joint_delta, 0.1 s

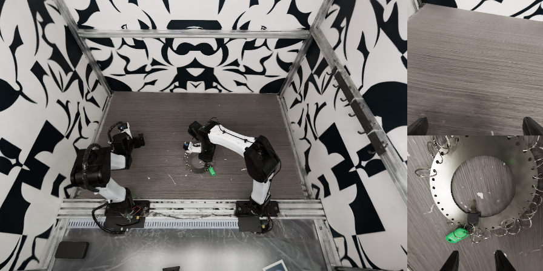R joints 45 104 80 -67 -1 -30, 229 -66 81, -2 -1 -100, 97 -24 -2, 36. L joints 7 91 19 47 1 -4, 374 338 59, 89 6 -44, 11 -99 9, 93. Camera -189 -33 964, 53 -2 -85, 0 -100 2

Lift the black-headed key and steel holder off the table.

R501500495507501503499
